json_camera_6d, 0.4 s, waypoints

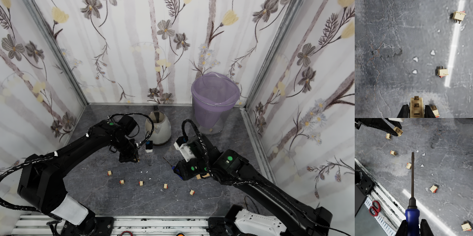R 0 206 659, -63 35 69, 71 -10 70, 14. L -197 194 789, 26 65 72, 13 71 -69, 14. Camera 864, 2 -65 -76
{"right": {"position": [0.000, 0.206, 0.659], "rotation": [-0.314, -0.931, 0.188, 0.706, -0.097, 0.702], "gripper": 0.014}, "left": {"position": [-0.197, 0.194, 0.789], "rotation": [0.957, -0.272, -0.099, 0.131, 0.712, -0.690], "gripper": 0.014}}

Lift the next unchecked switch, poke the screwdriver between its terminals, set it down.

{"right": {"position": [0.000, 0.209, 0.645], "rotation": [-0.368, -0.913, 0.173, 0.656, -0.123, 0.745], "gripper": 0.000}, "left": {"position": [-0.232, 0.241, 0.811], "rotation": [0.877, -0.010, 0.480, 0.349, 0.699, -0.624], "gripper": 0.000}}
